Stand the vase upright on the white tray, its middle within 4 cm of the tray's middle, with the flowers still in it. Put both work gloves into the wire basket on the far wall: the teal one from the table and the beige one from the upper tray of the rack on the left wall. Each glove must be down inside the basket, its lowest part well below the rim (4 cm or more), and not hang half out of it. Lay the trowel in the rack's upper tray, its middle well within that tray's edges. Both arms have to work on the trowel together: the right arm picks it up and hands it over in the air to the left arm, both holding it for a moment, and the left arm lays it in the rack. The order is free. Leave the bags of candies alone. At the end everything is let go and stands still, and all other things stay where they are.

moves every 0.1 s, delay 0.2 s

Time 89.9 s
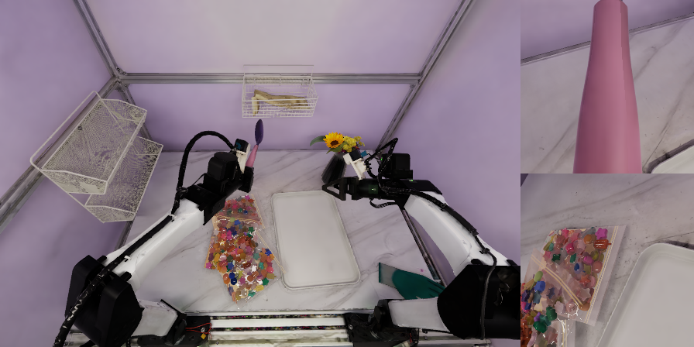C550 R557645356424552540565556552091 L488636370536549579592496461026

R514513472499493488500 L470476498499496499490
R514515470498492487500 L471478497498497500490
R517518467497491485500 L464477497497495500490
R513515471496493488500 L471479497499496500490
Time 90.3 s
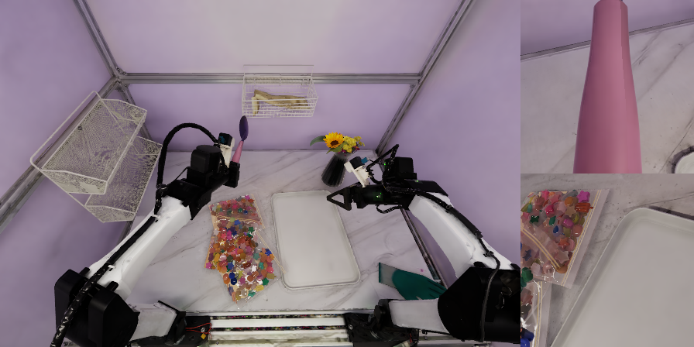C550 R561649351429560536568546557091 L476632370530552580595494468026

R513516469496492488500 L472477496499497500490
R515516467496492488500 L470477495499497500490
R518519464496491486500 L463474497499496501490
R514516468495493489500 L471478497500497501490
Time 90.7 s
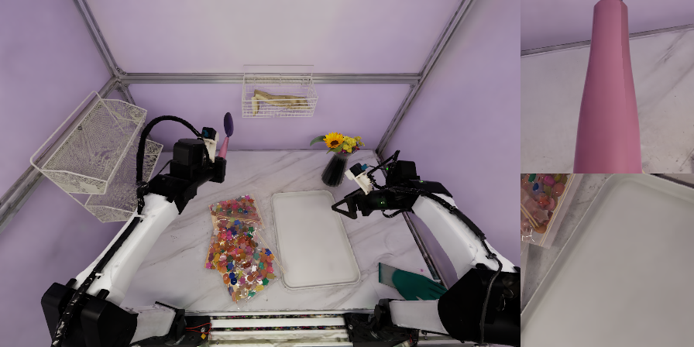C550 R567654345435569532569536563091 L463626370524555580597492477026

R513517466494492489500 L474478495500498501490
R515518465493491488500 L473478495499498500490
R518520462493490487500 L465474496499496500490
R514516466493492490500 L472478498500497500490
